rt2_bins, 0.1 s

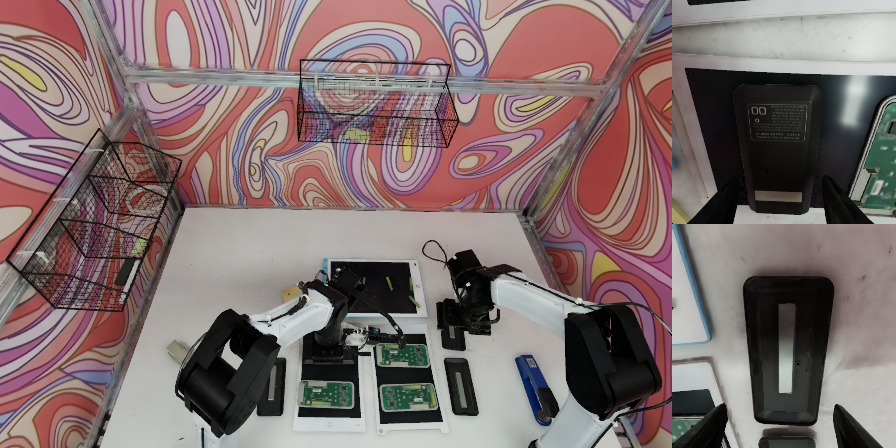R 318 -219 43, 8 2 -100, -15 -99 -3, 75. L 273 95 41, 4 -4 -100, -100 2 -4, 56. Camera -87 114 894, 66 -4 -75, -3 -100 3

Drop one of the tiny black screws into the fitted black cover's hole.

0 128 128 128 128 128 128 47 141 133 136 106 121 143 204
